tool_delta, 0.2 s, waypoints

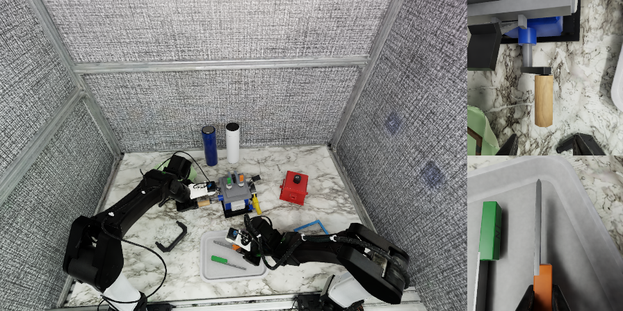R 19 850 318, -61 76 23, 31 -4 95, 14. L -153 749 460, 28 92 27, 24 20 -95, 45. Camera 885, 0 73 68, 100 1 0

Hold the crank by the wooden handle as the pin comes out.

R481489505506495500486 L500500500500500500501
